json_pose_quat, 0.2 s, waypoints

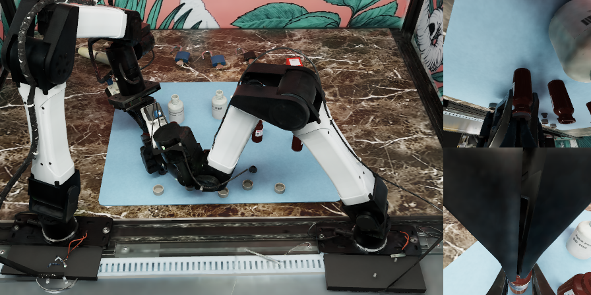R 238 157 44, 79 56 -27, 58 -82 1, 25. L 239 161 78, -30 -25 -92, 71 -71 -4, 4. Camera -576 -33 862, 69 2 -72, 3 -100 0
{"right": {"position": [0.238, 0.157, 0.044], "rotation": [0.181, -0.757, -0.244, -0.578], "gripper": 0.025}, "left": {"position": [0.239, 0.161, 0.078], "rotation": [0.061, 0.903, 0.379, -0.191], "gripper": 0.004}}

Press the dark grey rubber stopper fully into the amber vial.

{"right": {"rotation": [0.181, -0.758, -0.244, -0.578], "gripper": 0.000}, "left": {"position": [0.242, 0.159, 0.085], "rotation": [0.067, 0.903, 0.381, -0.188], "gripper": 0.040}}
